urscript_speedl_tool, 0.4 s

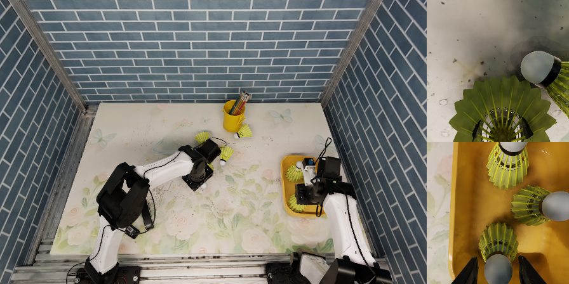R 322 826 351, -1 93 36, 100 -1 3, 43. L -47 902 439, 3 98 19, 75 -15 65, 40. Camera 926, 1 82 57, 100 -1 0

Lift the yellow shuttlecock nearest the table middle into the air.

speedl(in_tool([0.024, -0.058, -0.099, 0.12, 0.25, -0.24]), a=5) # right
rq_move(136) # right
speedl(in_tool([-0.026, 0.038, -0.123, -0.05, -0.29, -0.04]), a=5) # left
rq_move(163) # left
